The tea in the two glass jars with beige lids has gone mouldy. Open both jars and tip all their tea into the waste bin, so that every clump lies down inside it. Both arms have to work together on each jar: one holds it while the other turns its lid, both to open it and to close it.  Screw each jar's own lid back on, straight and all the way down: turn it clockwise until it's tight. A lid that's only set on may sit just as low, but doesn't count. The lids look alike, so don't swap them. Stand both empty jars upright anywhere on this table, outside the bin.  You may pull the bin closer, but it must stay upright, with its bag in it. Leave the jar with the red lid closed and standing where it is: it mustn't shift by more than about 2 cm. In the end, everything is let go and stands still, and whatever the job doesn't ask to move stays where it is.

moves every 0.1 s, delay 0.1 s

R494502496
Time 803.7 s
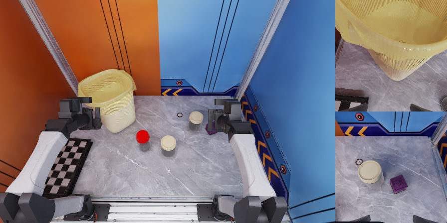C550 R560665367503568573600499497073 L407664373502568574600500497073

R487503493498500500500
R476506486496500500500
R468512479494501500500
R472515476492502500500
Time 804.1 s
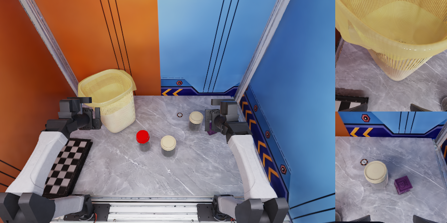C550 R552663366499566575600499501073 L407664373502568574600500497073

R475520471490504500500
R476526467487505499500
R474529465486506498500
R471530463485505498500
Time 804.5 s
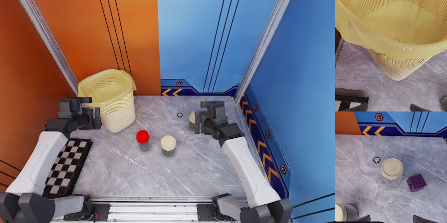C550 R538664360495569572600502505073 L407664373502568574600500497073

R474529464486506497500
R476529465486506497500
R476530466486506496500
R476531468485507495500
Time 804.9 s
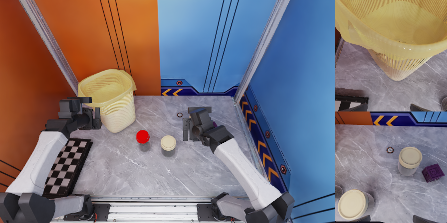C550 R526666353492572569600505507073 L407664373502568574600500497073

R476530470486507494500
R476527471487506494500
R475520473489506495500
R474517474490506496500
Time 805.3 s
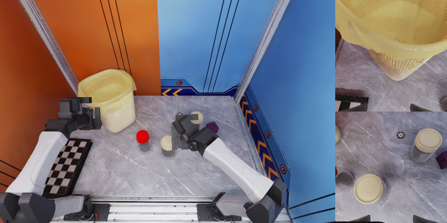C550 R514672345492579561600504507073 L407664373502568574600500497073

R475518477490506495500
R480520480491506495500
R485519483492505494500
R491517487493505494500
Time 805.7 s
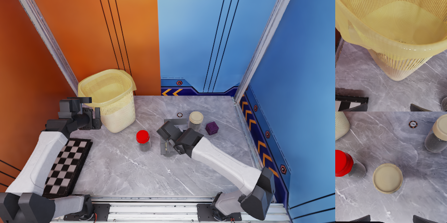C550 R503675339491583556600506507073 L407664373502568574600500497073

R495515494494504494500
R498516499495504494500
R500517501496503494500
R500516501496503494500
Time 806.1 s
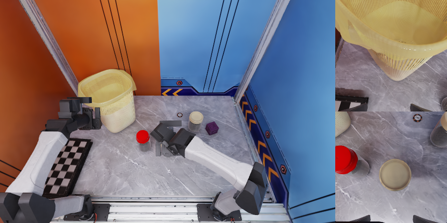C550 R499678339493584553600505505073 L407664373502568574600500497073

R500514501497502495500
R501513504497502496500
R501512505498502496500
R501513507498502496500
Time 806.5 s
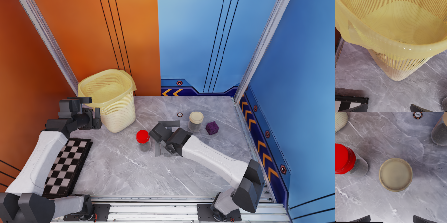C550 R499679339494585552600504504073 L407664373502568574600500497073

R501512507498501497500
R501510507499501497500
R501508505
R501508504499501497500
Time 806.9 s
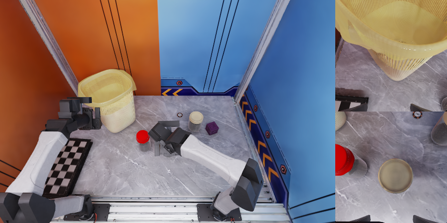C550 R498680340495585552600504504073 L407664373502568574600500497073

R501508503499501497500
R502509503499501497500
R502507503499501497500
R502504503
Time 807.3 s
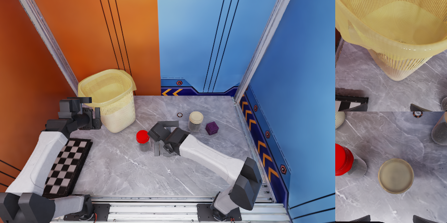C550 R498682340496586551600502504073 L407664373502568574600500497073

R502502502
R502500501
hold
hold
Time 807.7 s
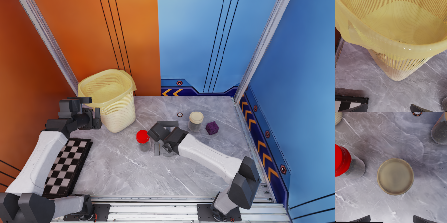C550 R499682341497586551600501503073 L407664373502568574600500497073

R502504503
R502509506
R503515510
R503521511
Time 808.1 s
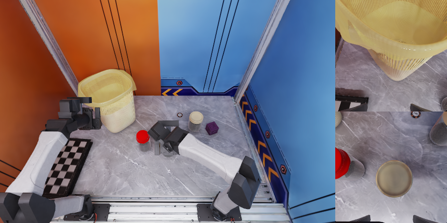C550 R499682343497585552600502502073 L407664373502568574600500497073

R504525508
R502523505498498499500
R500518504498497499500
R499515504498497500500
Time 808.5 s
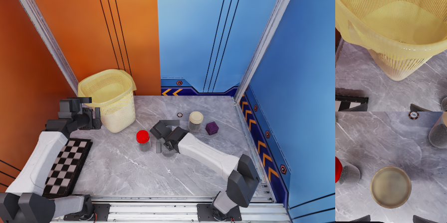C550 R500687347499585553600501501073 L407664373502568574600500497073

R499515503497497500500
R500516502497497500500
R500515498496497500500
R499515498496497500500
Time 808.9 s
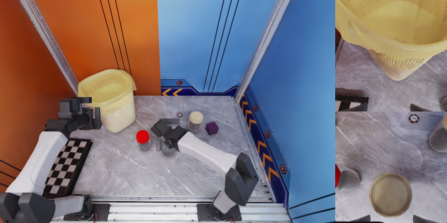C550 R501688350499584554600501501073 L407664373502568574600500497073

R498514498496497500500
R498514497496497500500
R499513495495497500500
R499511493495497500500
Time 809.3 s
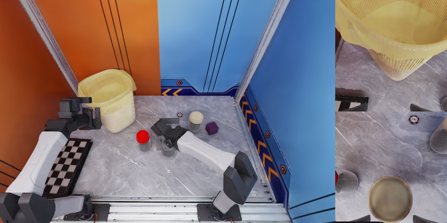C550 R500689351499584555600501501073 L407664373502568574600500497073

R499511492495497500500
R499511492495498500500
R499511492495498500500
R499510493496498500500
R500509494496498500500
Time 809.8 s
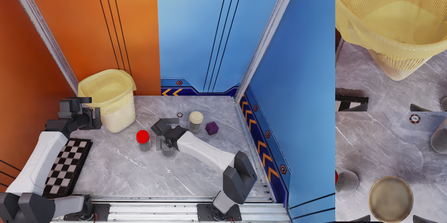C550 R500690351498585552600501502073 L407664373502568574600500497073

R500504496
hold
hold
R500498501
